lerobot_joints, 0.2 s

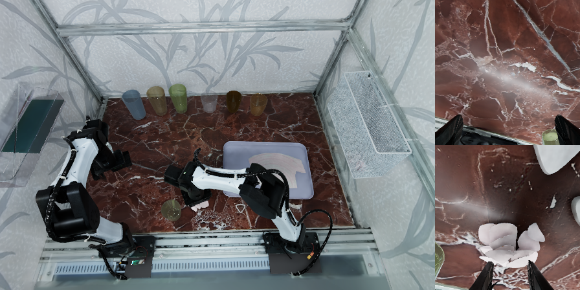R joints 65 119 88 -60 0 44, 164 42 37, -2 -2 -100, 36 -93 1, 36. L joints 11 87 69 -71 0 -15, 256 352 125, -1 0 -100, 43 -90 0, 94. Camera -132 -36 963, 51 0 -86, -2 -100 -1
{"right_j1.pos": 65.1, "right_j2.pos": 118.7, "right_j3.pos": 88.0, "right_j4.pos": -60.1, "right_j5.pos": 0.0, "right_j6.pos": 43.6, "right_grip.pos": 38, "left_j1.pos": 10.7, "left_j2.pos": 87.2, "left_j3.pos": 68.7, "left_j4.pos": -70.8, "left_j5.pos": -0.2, "left_j6.pos": -15.2, "left_grip.pos": 99}

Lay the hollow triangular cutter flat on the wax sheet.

{"right_j1.pos": 65.2, "right_j2.pos": 118.9, "right_j3.pos": 88.3, "right_j4.pos": -60.2, "right_j5.pos": 0.0, "right_j6.pos": 43.6, "right_grip.pos": 38, "left_j1.pos": 10.7, "left_j2.pos": 87.2, "left_j3.pos": 68.7, "left_j4.pos": -70.8, "left_j5.pos": -0.2, "left_j6.pos": -15.2, "left_grip.pos": 100}
